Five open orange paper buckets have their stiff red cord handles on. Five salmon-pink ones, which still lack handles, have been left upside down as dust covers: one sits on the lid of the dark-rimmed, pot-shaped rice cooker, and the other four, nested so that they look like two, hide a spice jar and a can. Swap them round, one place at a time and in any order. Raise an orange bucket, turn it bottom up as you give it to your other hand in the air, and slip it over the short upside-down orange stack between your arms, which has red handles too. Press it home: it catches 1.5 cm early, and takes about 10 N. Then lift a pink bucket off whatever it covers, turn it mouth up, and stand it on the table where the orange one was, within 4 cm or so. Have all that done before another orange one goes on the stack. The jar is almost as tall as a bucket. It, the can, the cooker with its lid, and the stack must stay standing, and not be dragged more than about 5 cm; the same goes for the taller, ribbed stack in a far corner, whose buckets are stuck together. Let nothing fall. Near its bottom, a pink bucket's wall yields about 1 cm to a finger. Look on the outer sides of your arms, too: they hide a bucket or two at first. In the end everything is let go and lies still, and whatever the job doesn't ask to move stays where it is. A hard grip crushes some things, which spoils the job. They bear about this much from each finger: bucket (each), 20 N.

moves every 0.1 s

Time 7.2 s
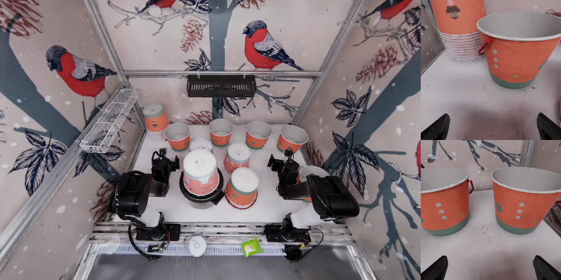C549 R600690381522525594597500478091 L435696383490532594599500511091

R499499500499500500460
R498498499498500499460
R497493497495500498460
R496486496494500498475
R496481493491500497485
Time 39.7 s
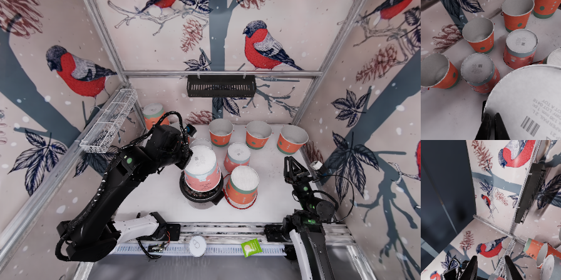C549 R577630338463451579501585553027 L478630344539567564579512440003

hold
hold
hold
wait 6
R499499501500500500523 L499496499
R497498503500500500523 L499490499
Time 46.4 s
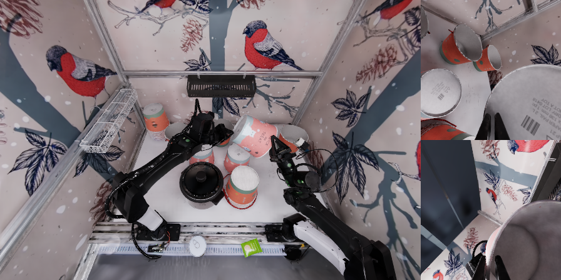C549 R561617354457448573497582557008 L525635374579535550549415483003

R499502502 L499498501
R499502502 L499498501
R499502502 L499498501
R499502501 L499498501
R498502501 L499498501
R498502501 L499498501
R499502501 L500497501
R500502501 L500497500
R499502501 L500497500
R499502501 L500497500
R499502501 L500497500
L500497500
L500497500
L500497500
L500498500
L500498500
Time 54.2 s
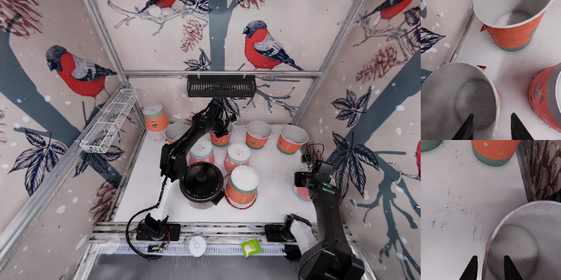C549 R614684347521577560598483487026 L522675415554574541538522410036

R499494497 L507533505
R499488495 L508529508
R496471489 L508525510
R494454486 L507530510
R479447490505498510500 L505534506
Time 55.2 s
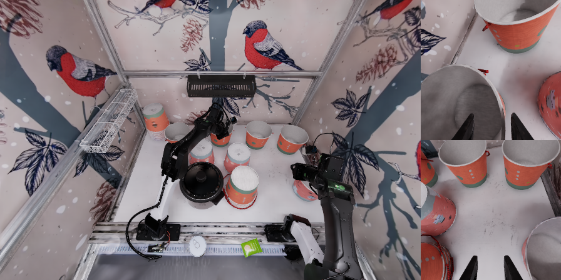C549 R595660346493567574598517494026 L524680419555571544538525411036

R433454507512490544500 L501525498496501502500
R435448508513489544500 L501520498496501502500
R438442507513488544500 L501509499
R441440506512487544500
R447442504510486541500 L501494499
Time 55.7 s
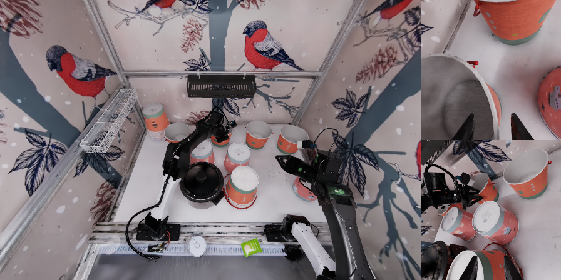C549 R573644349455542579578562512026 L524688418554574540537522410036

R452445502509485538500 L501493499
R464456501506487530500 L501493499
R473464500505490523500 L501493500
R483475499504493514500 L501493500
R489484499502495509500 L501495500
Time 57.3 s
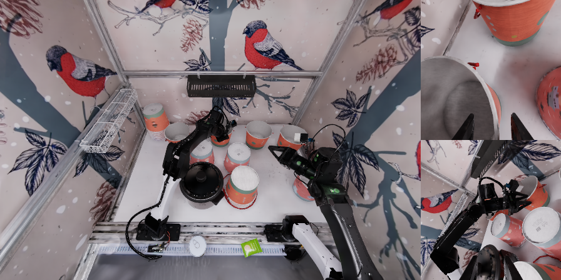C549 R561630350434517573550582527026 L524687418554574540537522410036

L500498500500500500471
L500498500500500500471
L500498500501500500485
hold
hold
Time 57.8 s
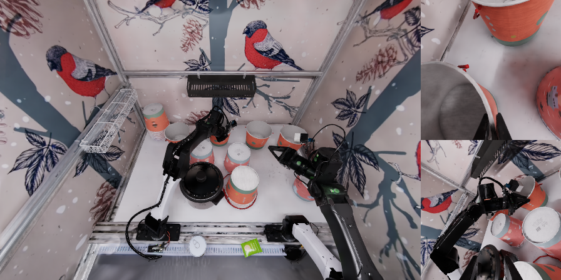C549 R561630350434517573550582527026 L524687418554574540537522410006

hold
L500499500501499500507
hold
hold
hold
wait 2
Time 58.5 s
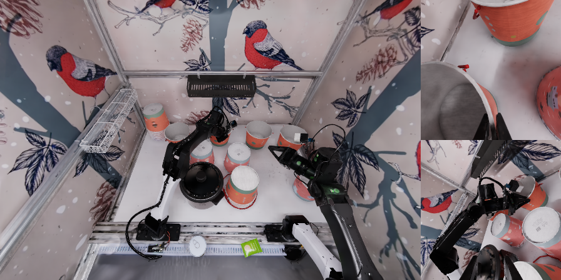C549 R561630350434517573550582527026 L524687418554574541537523410006

L499498501
hold
hold
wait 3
R500500500500500500520 L500491500
R500500500500500500520 L500485500
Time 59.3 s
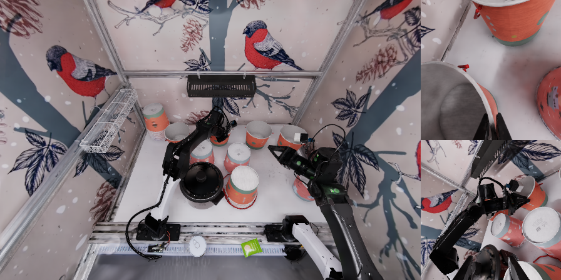C549 R561630350434517573550582527041 L524686418554574541537523410006

R500500500500500500510 L500475498500498497500
L501467498501496495500
L505463493502488488500
L510459490504482481500
L515459487505477475500
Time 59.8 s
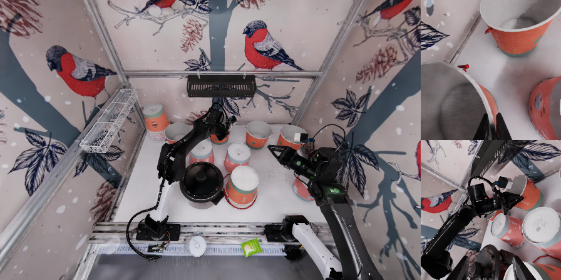C549 R561630350434517573550582527046 L525675413556568548550519415006

L519456492507474470500
L516454496509473466500
L510452498510472464500
L500447498511473462500
L494441497513474460500
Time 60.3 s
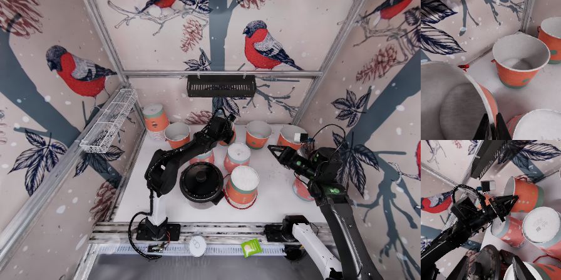C549 R561630350434517573550582527046 L529663405558543569576501435006

L486435493513478458500
L481432490513481456500
L478431482512488454500
L478432474510493453500
L480439463506499454500
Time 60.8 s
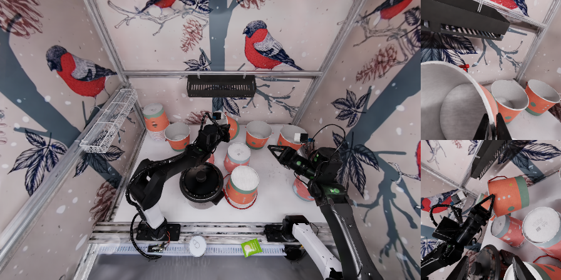C549 R561630350434517573550582527046 L522642396556506583579466449006

L483445455504504454500
L485456447500509455500
L486465443497512457500
L487473441495515459500
L487476440494517460500
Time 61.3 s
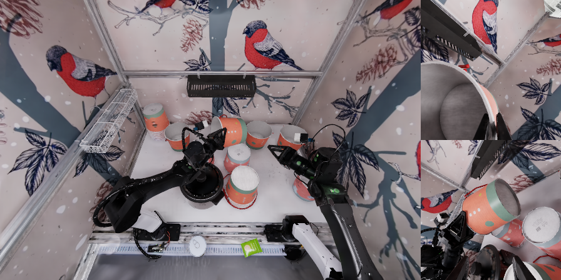C549 R561630350434517573550582527046 L516628372561477576545431443006

L487480440493518460500
L487482440491520461500
L488483445491519463500
L488484449492519466500
L491488464493514473500
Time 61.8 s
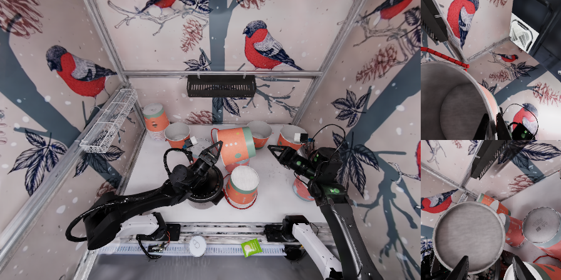C549 R561630350434517573550582527046 L511620347563456564495416447006

L493493477494510481500
L496497491496505489500
L499501499497502495500
L502505503
L505507503
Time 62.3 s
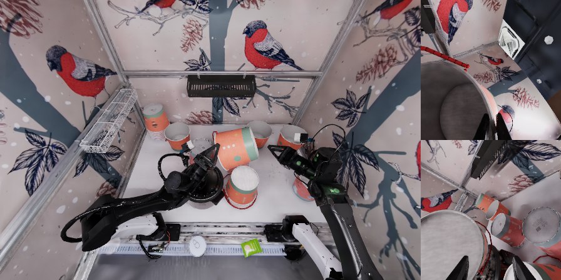C549 R561630350434517573550582527046 L509617342560449562479416450006

L505508503
L505507503
L506508503
L505508503
L504506502
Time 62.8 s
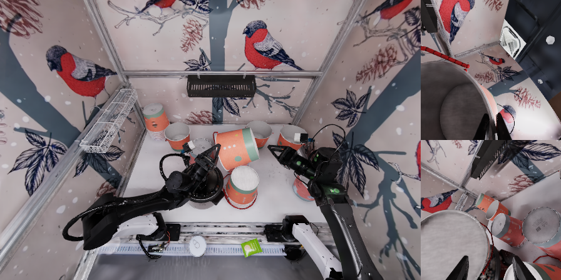C549 R561630350434517573550582527046 L510618343560450562480415451006

L502503501
hold
hold
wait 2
R497501501
R493503502
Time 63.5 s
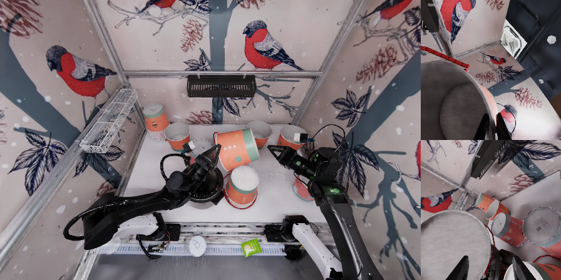C549 R560630349433517572550582527046 L510619343561451562480415451006

R486506506
R482507510499501500500
R484506513
R488505515500504501500
R491504514501505501500
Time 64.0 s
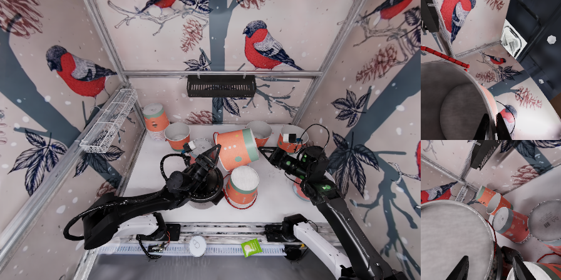C549 R552635351430519569550582528046 L510619343561451562480415452006

R491502513501505502500
R492499512501505502500
R493499511501505502500
R497498509501504501500
R499499506501503501500
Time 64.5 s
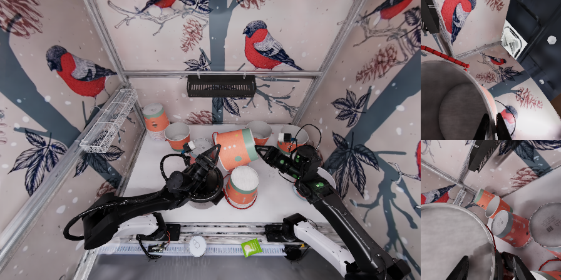C549 R549635354433519571551582527046 L510619344560451563481415451006

R500499504
R499499503
R499500503
R499500503
R500500502
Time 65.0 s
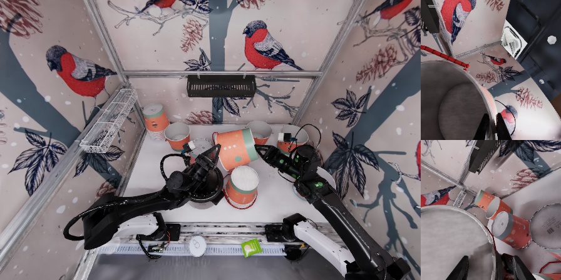C549 R549635354433518572551582527046 L510619343560451563481415451006

hold
hold
R500500500500500500460
R500500500500500500460
R500500500500500500482
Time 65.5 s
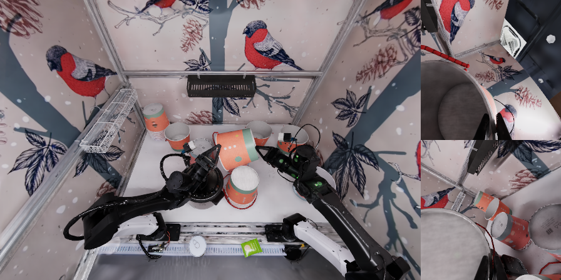C549 R549636355434518573551582525005 L510619343561450562480415451006

hold
hold
hold
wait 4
L499500500500500500522
L499500500500500500522
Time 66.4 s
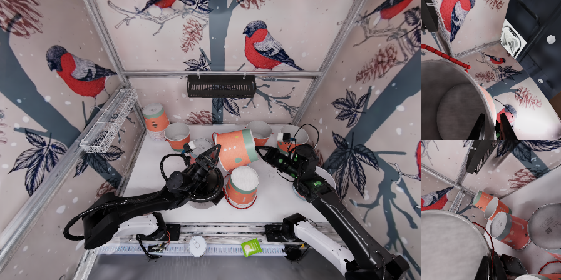C549 R549636355434519573551582525004 L510619343561450562480415451020

L499500500500500500513
hold
hold
hold
R503497501 L494503498
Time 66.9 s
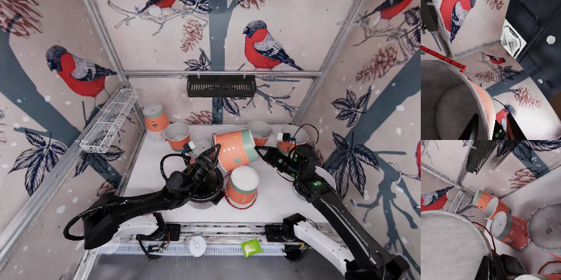C549 R549636355434519572551582525004 L510619343561450562479415452027

R507495502 L489507496
R511492504 L478516492500499502500
R514490505 L470523491500499503500
R516483504502500493500 L474527502500496513500
R517477503505500487500 L484527512499494522500
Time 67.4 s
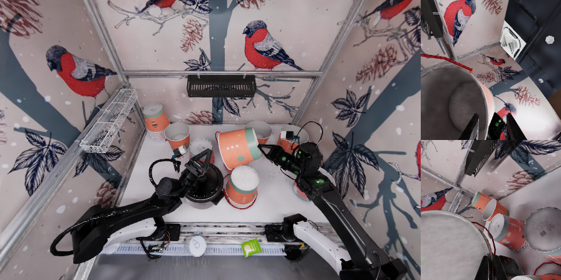C549 R553634357435520573553581525004 L499623341560451563484415449027

R516474500508499478500 L495533524498493532500
R514478498509499470500 L501541530497492539500
R510487495509497464500 L502543535496492542500
R509493495509498460500 L501541534496493543500
R506502492507496458500 L497540534497494544500
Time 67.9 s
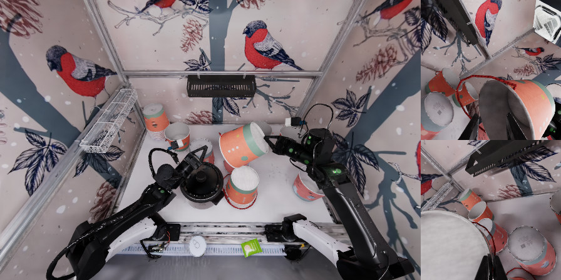C549 R556622357441531574576552539004 L495634353566480572527416452027

R506505490507495456500 L494542535496494545500
R506512486505494455500 L490544535496495545500
R505516483504493455500 L487544535495496545500
R501526480500491458500 L483542534496497545500
R500533481498491460500 L481540534496498545500
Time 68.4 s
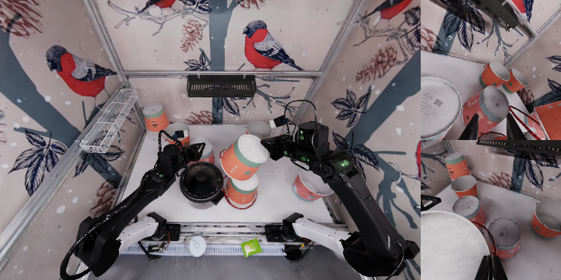C549 R550624351449552569583508556004 L489648368560519577570440461027

R502532485496494468500 L477538534496499545500
R505526490496497476500 L475537534495499545500
R510514496498501485500 L471535534495500545500
R511505498500502492500 L468535534495500545500
R509500499501503496500 L466532533495500543500
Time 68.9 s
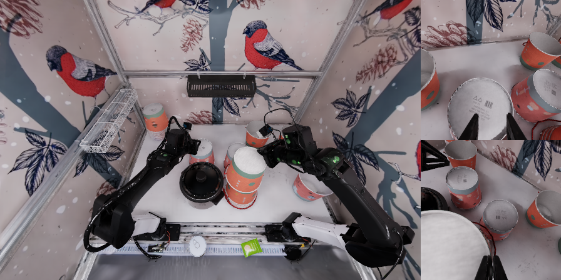C549 R549632347458566563578491562004 L481660382542551575590479463027

R507498499500503497500 L466530530495500541500
R507498499500503498500 L472522522496501532500
R506498498 L477516516497500525500
R505498499 L483509509499500516500
R503499499 L488504506500499510500
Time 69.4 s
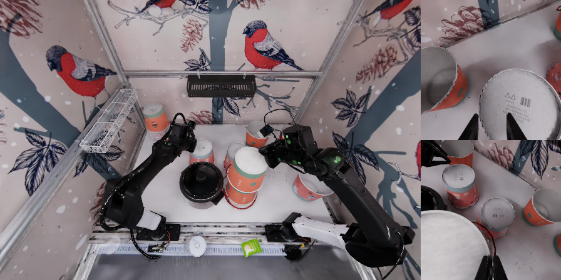C549 R550632347461566564579489560004 L474667389526565571592506460027

R502498499 L491501505501499506500
L492500506501498505500
L493499506501498504500
L493499506501498503500
L495499505501498502500
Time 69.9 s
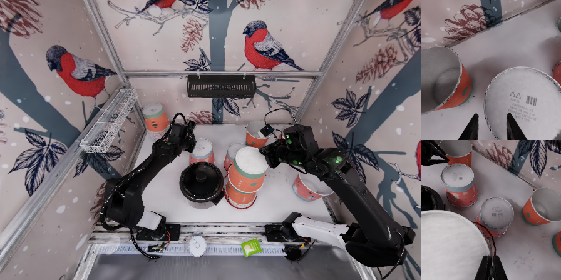C549 R551632347461566564579488560004 L472667389523566571591510461027

L497500503
L499500502
hold
L501498501
hold
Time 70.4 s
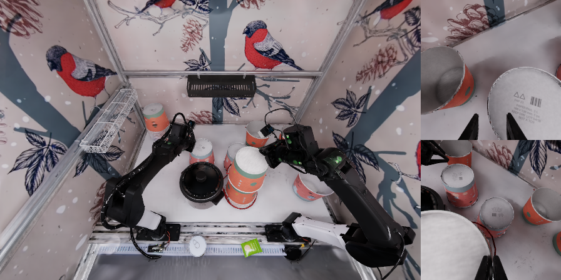C549 R551631347461566564579489560004 L472667390522566572592511462027

hold
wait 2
R499505500
R499509499
R498517499
R497524501
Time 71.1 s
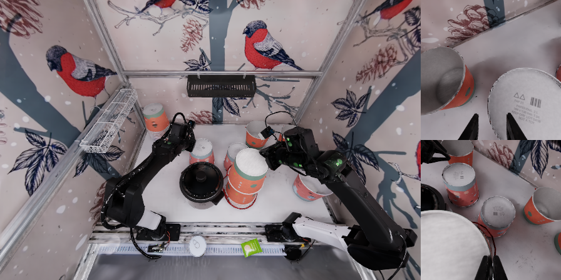C549 R551634346461566564579489560004 L472666390522566572592511462027

R497528503
R497528505
R497531506
R497535507
R497538507
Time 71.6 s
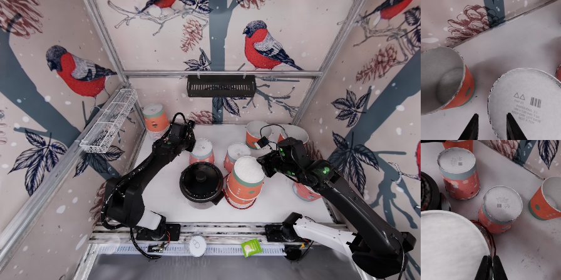C549 R551647345461568562579489561004 L472666390522566572592511462027

R497538508
R497535507
R497532507
R498524507
R498518506
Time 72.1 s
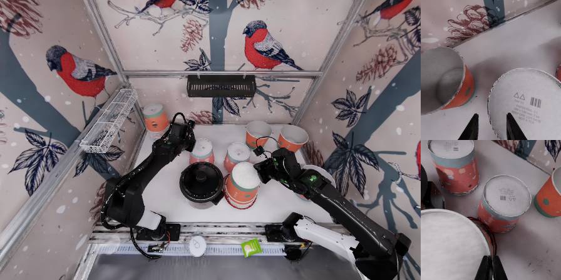C549 R550660346462567563579489560004 L472666390522566572592511462027

R499511505501500501523
R500507504500500501523
R500506504500500500513
R500507502
R500508502
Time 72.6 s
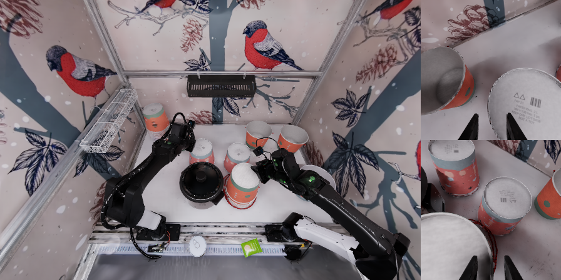C549 R550660346461566564579489560026 L472666390522566572592511462027

R500508502
R501514501
R500518501
R500522501
R501527499
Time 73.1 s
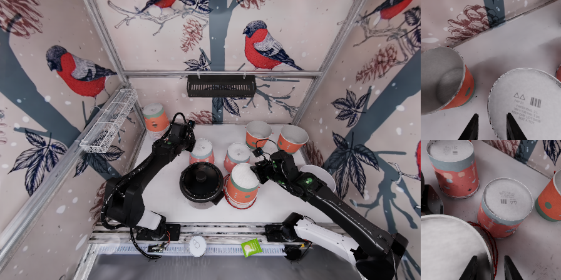C549 R549663348459563566580489560026 L472666390522566572592511462027

R502532498497500497500
R503536496495500496500
R504532495494500495500
R505529494492500494500
R506526493492500493500
